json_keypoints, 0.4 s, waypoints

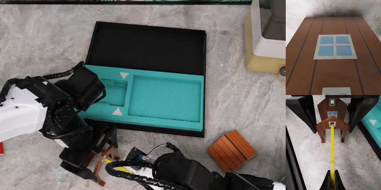R 135 -7 92, 33 62 -71, 88 -47 0, 6. L 184 85 72, -20 -39 -90, 89 -46 1, 79. Camera -24 -11 731, 50 1 -87, 1 -100 -1
{"right": {"points": [95.9, -81.5, 177.5, 124.1, -0.8, 92.3, 146.9, -12.8, 92.3]}, "left": {"points": [207.3, 131.3, 180.2, 227.6, 61.7, 72.5, 139.8, 107.4, 71.9]}}

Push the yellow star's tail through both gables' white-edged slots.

{"right": {"points": [100.7, -75.1, 177.4, 131.5, 4.1, 92.1, 149.1, -5.2, 92.1]}, "left": {"points": [207.1, 132.4, 180.7, 209.3, 73.3, 72.5, 158.4, 100.0, 72.1]}}
